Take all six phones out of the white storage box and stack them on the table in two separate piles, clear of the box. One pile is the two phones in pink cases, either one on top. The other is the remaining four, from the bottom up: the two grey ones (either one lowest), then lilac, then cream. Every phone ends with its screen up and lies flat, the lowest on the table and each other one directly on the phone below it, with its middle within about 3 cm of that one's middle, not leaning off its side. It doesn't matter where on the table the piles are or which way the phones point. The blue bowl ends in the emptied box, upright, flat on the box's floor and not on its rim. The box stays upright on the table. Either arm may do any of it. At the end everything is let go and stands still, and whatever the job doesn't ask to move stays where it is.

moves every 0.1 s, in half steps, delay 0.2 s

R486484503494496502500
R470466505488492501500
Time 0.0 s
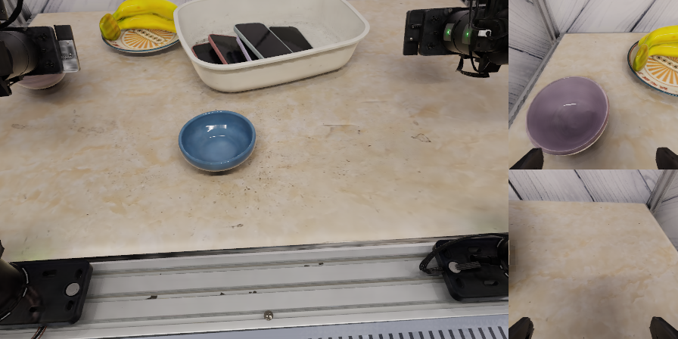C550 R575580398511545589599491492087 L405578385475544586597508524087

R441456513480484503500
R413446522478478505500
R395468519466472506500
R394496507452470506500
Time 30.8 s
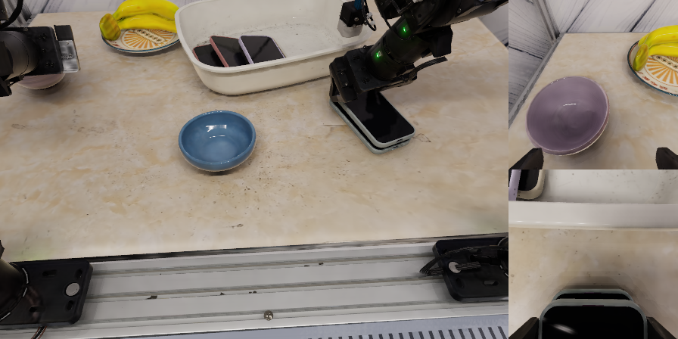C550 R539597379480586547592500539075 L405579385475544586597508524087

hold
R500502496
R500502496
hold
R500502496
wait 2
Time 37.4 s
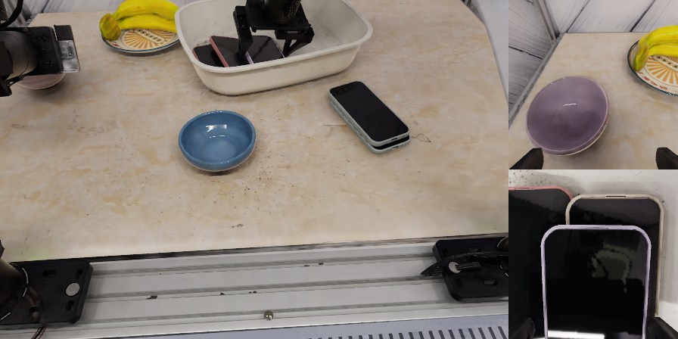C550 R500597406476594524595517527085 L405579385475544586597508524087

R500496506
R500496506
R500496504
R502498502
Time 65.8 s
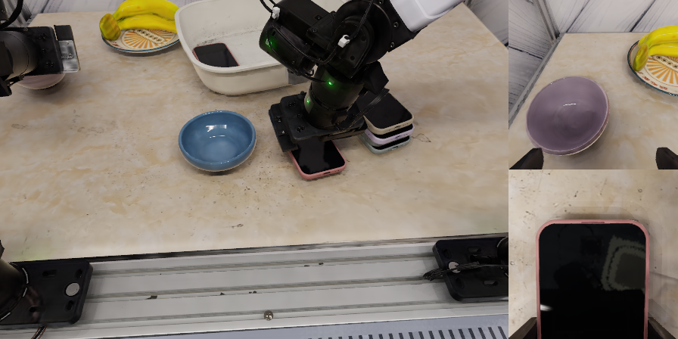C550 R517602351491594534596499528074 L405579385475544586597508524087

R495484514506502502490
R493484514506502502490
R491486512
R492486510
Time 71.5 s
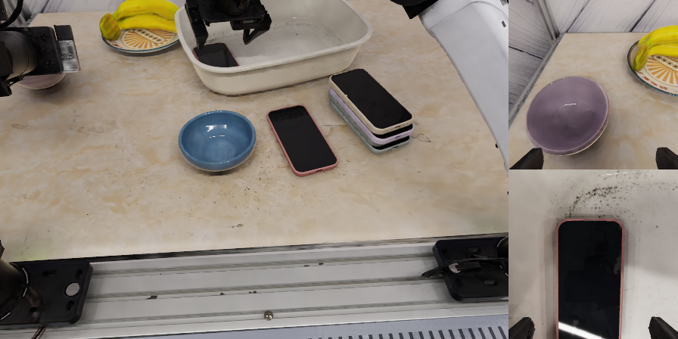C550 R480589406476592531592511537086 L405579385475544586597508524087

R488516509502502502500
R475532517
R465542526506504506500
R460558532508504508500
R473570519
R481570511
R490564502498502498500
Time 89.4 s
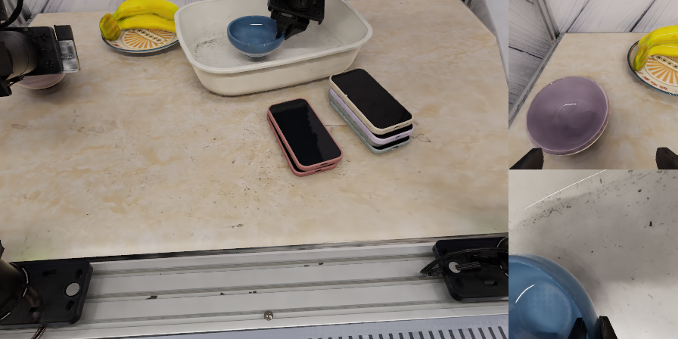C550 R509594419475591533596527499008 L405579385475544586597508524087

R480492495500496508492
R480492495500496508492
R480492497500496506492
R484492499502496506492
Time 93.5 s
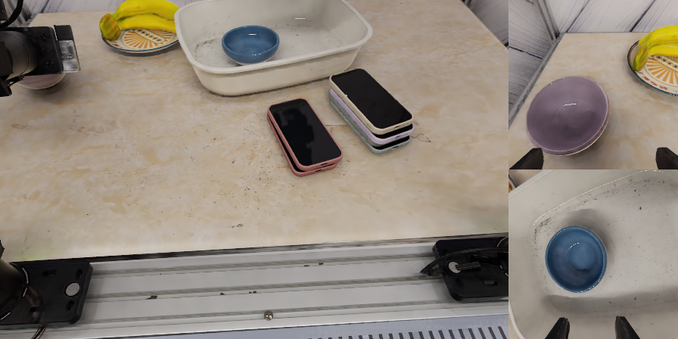C550 R511566409470589534595531503033 L405579385475544586597508524087

R508518496
R508518496
R508516496
R506514496
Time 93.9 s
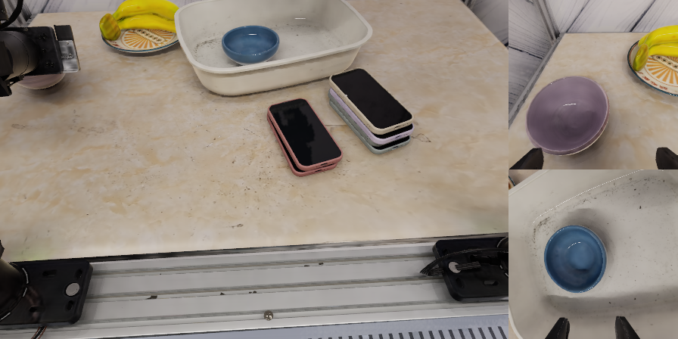C550 R511567408470589533595531502033 L405579385475544586597508524087

R504508498
R504504500
R502502502
hold
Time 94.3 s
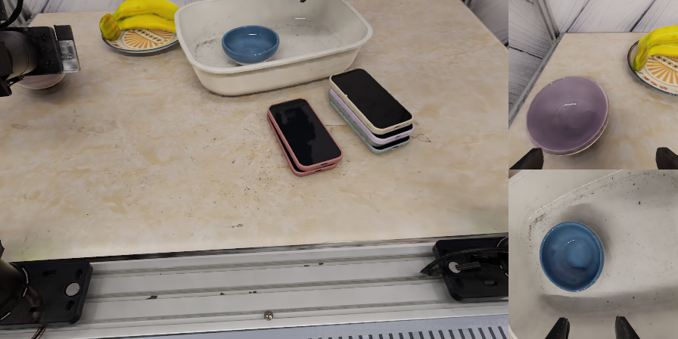C550 R512569408471590532595530502033 L405579385475544586597508524087

hold
hold
hold
hold
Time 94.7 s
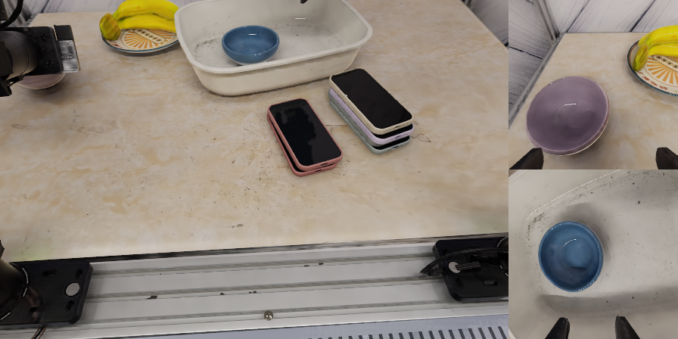C550 R512569408471590532595530502033 L405579385475544586597508524087

hold
hold
hold
hold
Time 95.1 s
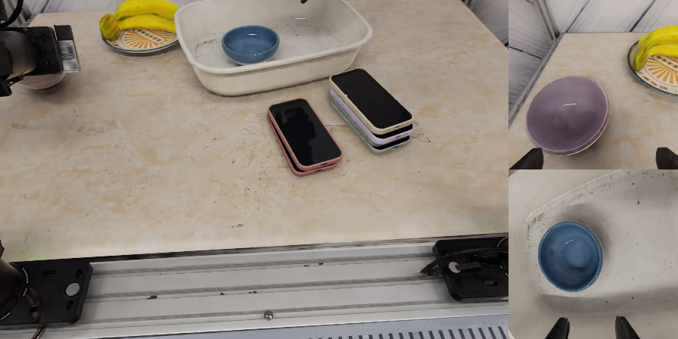C550 R512569408471590532595530502033 L405579385475544586597508524087

hold
hold
hold
hold
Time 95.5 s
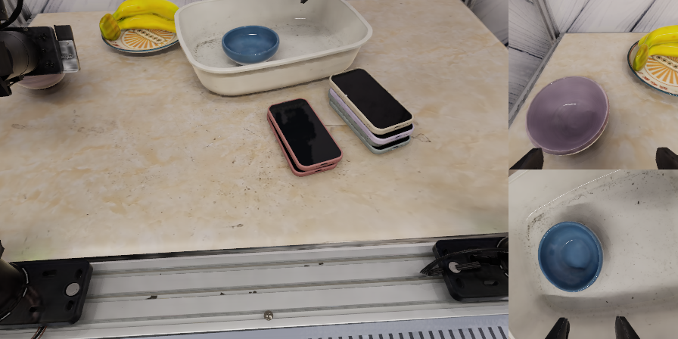C550 R512569408471590532595530502033 L405579385475544586597508524087

done
